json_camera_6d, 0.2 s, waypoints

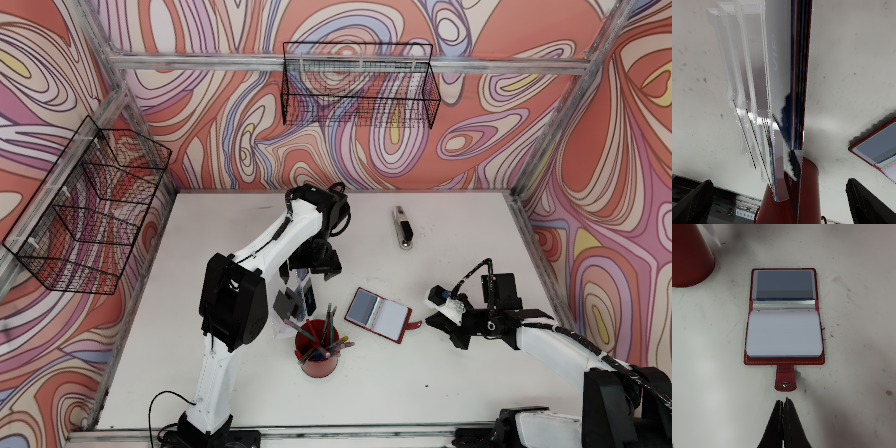R 225 232 866, -68 19 71, 42 -70 58, 0. L -71 129 871, -18 69 71, 96 -3 27, 93. Camera 891, 1 -63 -77
{"right": {"position": [0.225, 0.232, 0.866], "rotation": [-0.606, -0.692, -0.393, 0.421, -0.698, 0.579], "gripper": 0.000}, "left": {"position": [-0.071, 0.129, 0.871], "rotation": [-0.211, -0.727, 0.654, 0.962, -0.034, 0.273], "gripper": 0.093}}

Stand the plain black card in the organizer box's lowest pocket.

{"right": {"position": [0.225, 0.232, 0.866], "rotation": [-0.606, -0.690, -0.396, 0.420, -0.700, 0.578], "gripper": 0.000}, "left": {"position": [-0.076, 0.123, 0.864], "rotation": [-0.187, -0.741, 0.645, 0.969, -0.033, 0.243], "gripper": 0.093}}
